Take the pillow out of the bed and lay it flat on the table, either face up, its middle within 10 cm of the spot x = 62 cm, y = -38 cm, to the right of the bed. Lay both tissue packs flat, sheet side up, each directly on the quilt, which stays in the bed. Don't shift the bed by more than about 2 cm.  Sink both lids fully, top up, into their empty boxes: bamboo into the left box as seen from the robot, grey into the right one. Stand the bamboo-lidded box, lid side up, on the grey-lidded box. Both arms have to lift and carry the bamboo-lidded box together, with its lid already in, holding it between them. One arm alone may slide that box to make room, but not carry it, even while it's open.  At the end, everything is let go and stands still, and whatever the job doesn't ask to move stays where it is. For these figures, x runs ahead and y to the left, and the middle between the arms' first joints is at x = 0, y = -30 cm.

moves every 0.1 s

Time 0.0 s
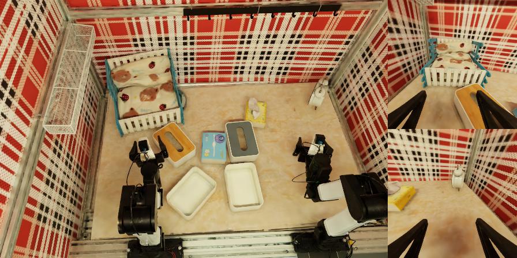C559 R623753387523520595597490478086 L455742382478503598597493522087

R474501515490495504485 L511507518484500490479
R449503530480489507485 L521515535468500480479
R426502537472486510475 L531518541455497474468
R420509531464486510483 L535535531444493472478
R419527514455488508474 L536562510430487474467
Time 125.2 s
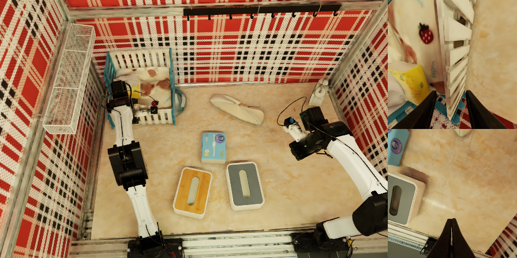C559 R596739366489597522589500546000 L435753420499587549505549413050

L496511503
L496509504
L496507504
L496507504501500500495
L497507505501500500495
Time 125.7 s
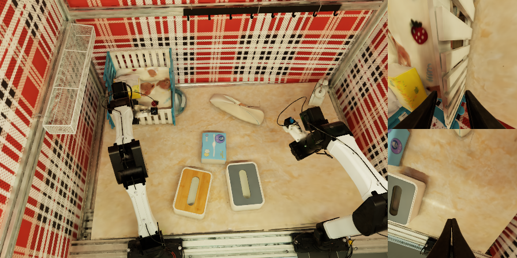C559 R596739366489597522589500546000 L435756421499587549505549413047

L497507505501500500494
L497507503500500500492
L497504501500500500492
L498502500500500500492
L498500500500500500492
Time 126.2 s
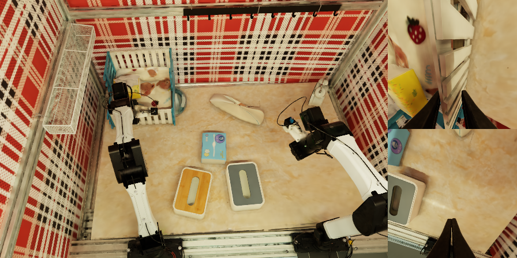C559 R596739366489597522589500546000 L435758422499587549505549413033

L498501500500500500492
L498501500500500500492
L498501500500500500492
L498501500500500500493
L498501499499500500495
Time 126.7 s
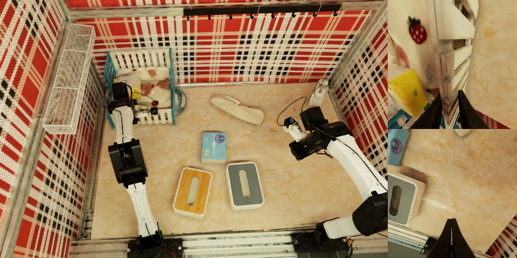C559 R596739366489597522589500546000 L435758422499587549504549413024

L499501499
L499501499
L499501499500500500506
L499501499
L499501499
L499501499
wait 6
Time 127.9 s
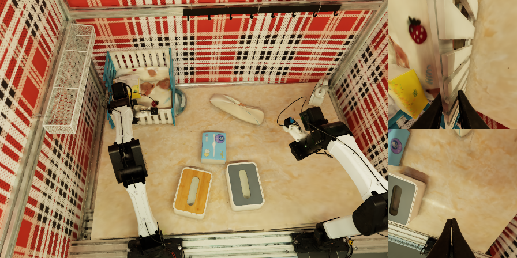C559 R596739366489597522589500546000 L435758422500587549505549413023

hold
hold
L502502497500498501500
L505503495500497501500
L509503492499495501500
L513503490498494501500
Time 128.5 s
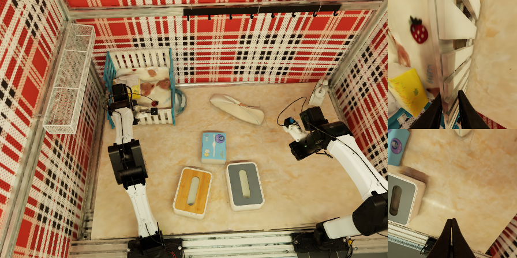C559 R596739366489597522589500546000 L435758422499585552506552415024

L516503487497492500500
L519503485496490500500
L522503485496490500500
L524503486495490499500
L523503488496492499500
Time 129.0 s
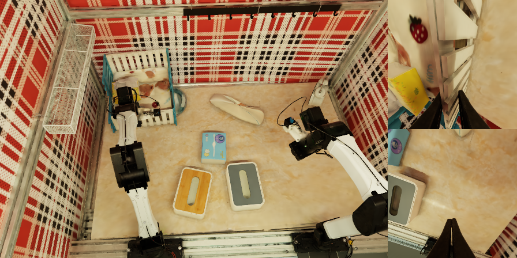C559 R596739366489597522589500546000 L437758419492585552512552416024

L523503489496493498500
L523503489496494498500
L523503490496494498500
L524503490496494498500
L524503490496494497500
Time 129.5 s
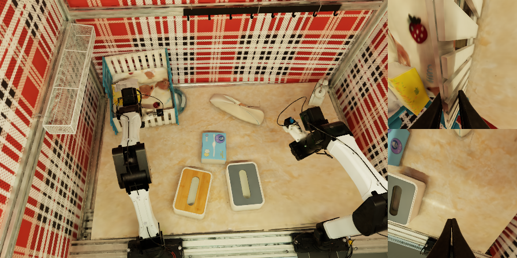C559 R596739366489597522589500546000 L439758417488585551516552416024

L523503491496496497500
L521503492496497497500
L520503493496497497500
L520503493497498496500
L519503493497498496500
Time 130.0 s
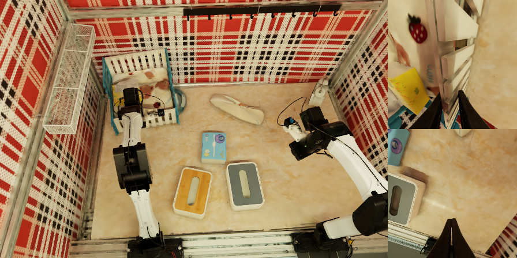C559 R596739366489597522589500546000 L440758417487585551518552417024

L520503493497498496500
L518503494497498496500
L514503495497499497500
L510503496498501497500
L507503498498502497500
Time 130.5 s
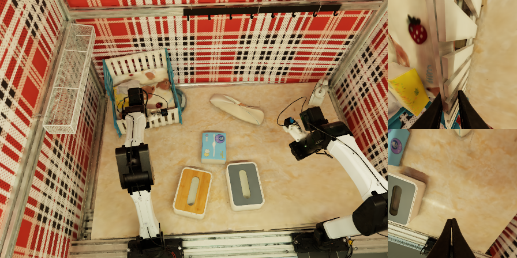C559 R596739366489597522589500546000 L443758416486586549521551416023

L505503498499502498500
L505503498499502498500
L505502499499502498500
L505502499499502498500
L505502499499502498500
L505502500
L505502499
L504502500
L504502499
L504502500
L504502500
L504502500
L504501500
L504502500
L504501500
R478507506496505508500 L504502500499502498525
R457514513492511517500 L504501500499502498525
R437520518488515523500 L499489494500500501515
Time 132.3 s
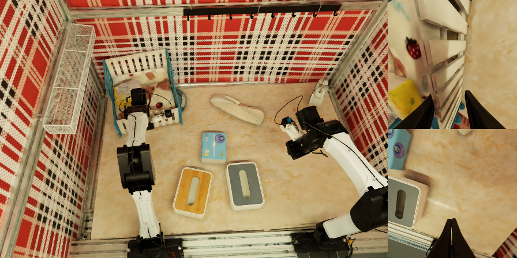C559 R591743367484597517591508540000 L449759415495588547520547414047

R426520521486518527500 L486474491502496505500
R422516520484519528500 L485461484502496506500
R421513519482521529500 L487446479503496506500
R420513516478520528500 L503450475502489495495
R420514512475520526500 L519461473501482485495
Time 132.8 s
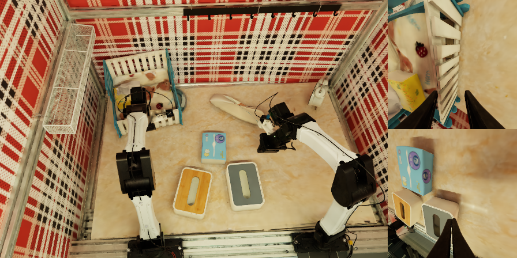C559 R564753374460591502591540514000 L453751408500590544525543413045

R420514509471519524500 L535480475498474474492
R420514506469518523500 L544494476495468468492
R443506503477513517500 L546498477491464465492
R466499499486508512500 L546495479490461465492
R485492498493504508500 L545491481487460467492
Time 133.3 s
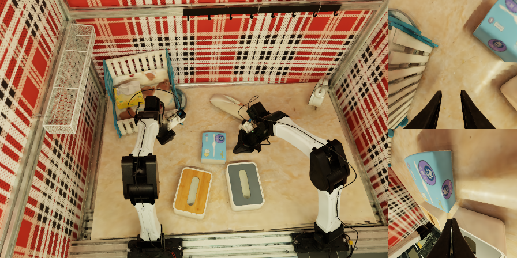C559 R543759376443581487582555485000 L478757392529592528564503424031

R491492500496502506500 L545490483485460468492
R493493500498501504500 L544490484481461470492
R494494501499500504500 L544493484478462472492
R495496501 L542493485475463474492
R497498500 L542494485473464476492
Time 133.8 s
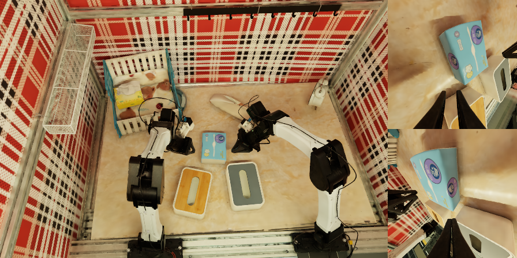C559 R541757376439578486579558482000 L501761376556583508580450467016

L524490498485473485492
L507486511496482493494
L494482522506489500495
L489483525511492503495
L487485525512494504495
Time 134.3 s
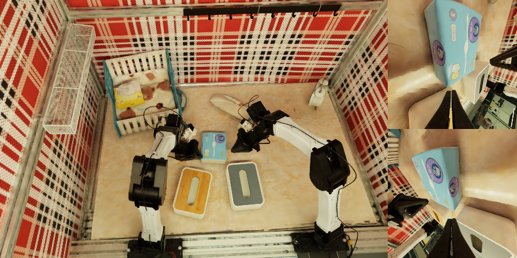C559 R541757376439578486579559482000 L509761372565576502576436491001

L486485525513496505500
L487489521512497505500
L488494517509497506500
L490498512506498505506
L494501507503499504500
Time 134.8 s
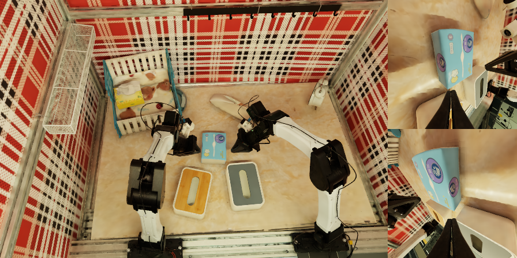C559 R541757376439578486579559482000 L507758377562578512578439487000

L497501503
L498501501
hold
hold
hold
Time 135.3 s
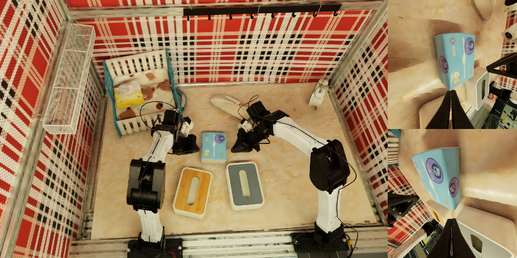C559 R541757376439578486579559483000 L506758378560579514580441487000

L501501498
L501501498
L501501498
L501501498
L501501498
L501501498
R499517501 L501517499
R498533501 L501533499
R499548500 L501549499
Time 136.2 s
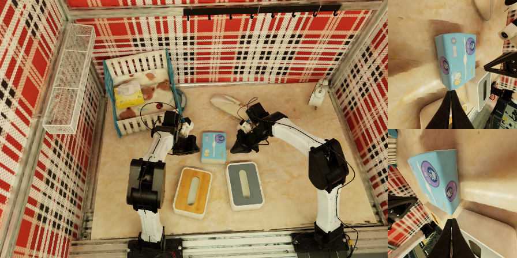C559 R541762377439578485579559483000 L506761378561578514580441486000

R499554499 L501561498
R498535501 L501546499
R496515504 L502526502
R494499505503500501500 L503509504
R494494503 L504505503
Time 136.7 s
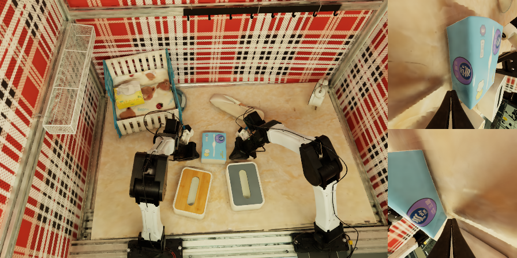C559 R541774376439578485579558482000 L506772377561579513580441487000

R494494501 L505505499
R492493501 L507504498
R487494500 L512504497
R482496500 L518504497
R479498500 L523503497
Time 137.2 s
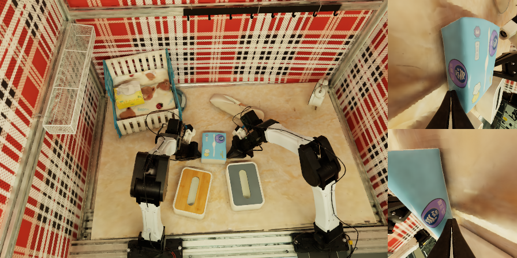C559 R537773377439578485579559484000 L509772377561578513579441486000

R478499500 L524504498
R484498500 L517503499
R486497500 L516502498
R487496500 L515500498
R487496500501500503500 L515500497500502497500
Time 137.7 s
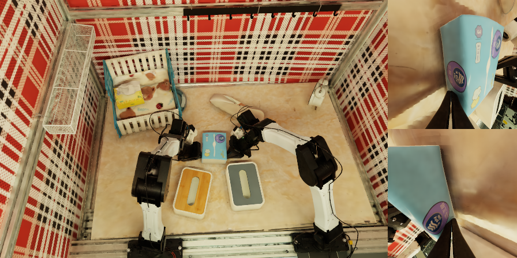C559 R536773377441579485581556481000 L510773378558580514581443489000

R488491500502499503500 L514495498501502497500
R489487499502499503500 L513491498501502497500
R490477501502499503500 L512481499501502497500
R491467502502499503500 L511471500501502497500
R492458503502499503500 L510461502501502497500
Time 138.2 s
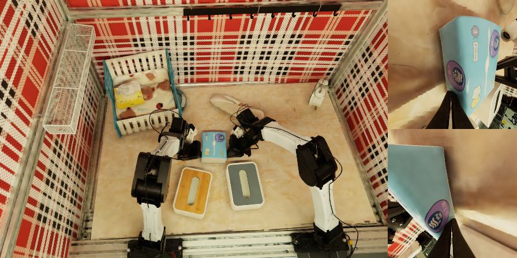C559 R535771377442580485581555481000 L510770378557581514582444490000

R494453503502499504500 L510456502502502496500
R495450502502499505500 L510456501501503495500
R497448502502499505500 L510457500501503495500
R498446502503499505500 L509458499500503495500
R500443503503499505500 L509458498500503495500
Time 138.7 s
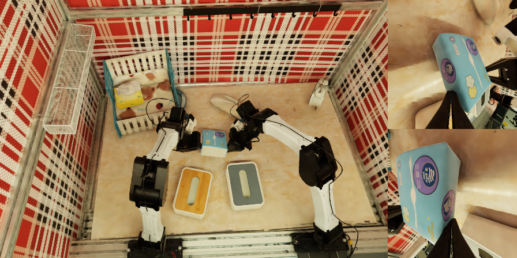C559 R535760379443581484582554480000 L509756381556581515583445490000

R501442503503499505500 L508459496500503495500
R502442503503499505500 L508460495499503495500
R502455500503499505500 L508471493499504495500
R501468498502499505500 L510482492498504495500
R501479496501499504500 L510490490498504495500
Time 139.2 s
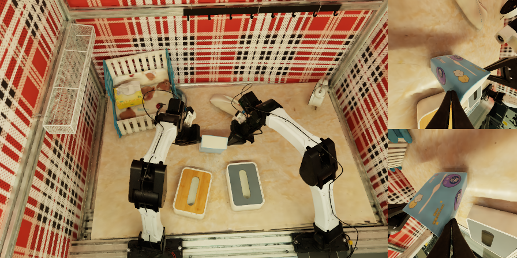C559 R535750381443581484582554481000 L508747382556581515583445489000

R501479497502499505500 L510492492499503495500
R500479498503499505500 L510491495500503495500
R500479498503499505500 L510492496501502495500
R500479499502499505500 L509492497501502496500
R500482499502500505500 L508493498501502496500
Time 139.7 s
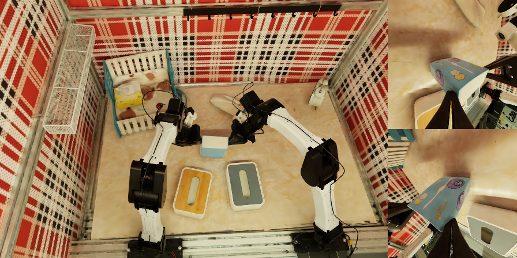C559 R536747380442580485581556482000 L509746381559580514581442489000

R498487499501500504500 L506496498
R497493500 L505499499
R496499499 L504500499
R497502500 L503500500
R497502500 L503500500
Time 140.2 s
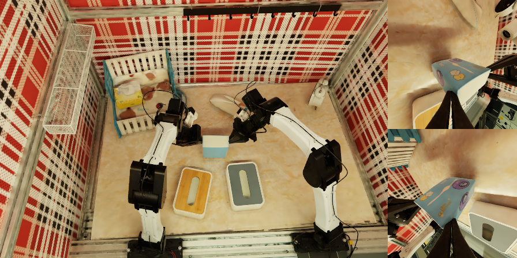C559 R536744380440578486580558482000 L510745381560579513580441488000

R497502500 L502500500
R497502500
R498502500
R498502500
R498502500
R498502500
R498502500
R499502495502495500500 L503501491498495500500
R501502490504490500500 L504501483496491500500
R501506491504491500500 L503504484496491500500
R500510493503493500500 L503507490497494501500
R499511497503496500500 L502511498498497500500
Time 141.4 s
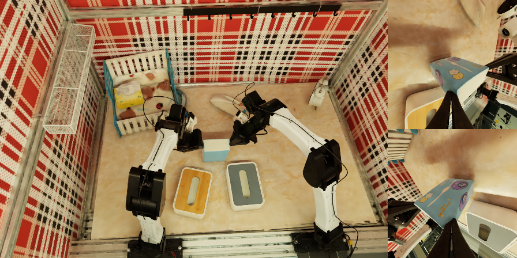C559 R536747378440578482580558487000 L511746376559579515580441495000

R498511498504497500500 L501513501
R498508503504497500500 L501511506
R498505507504497500500 L501509511
R498503510503498500500 L500509514
R498504513503498500500 L500510517
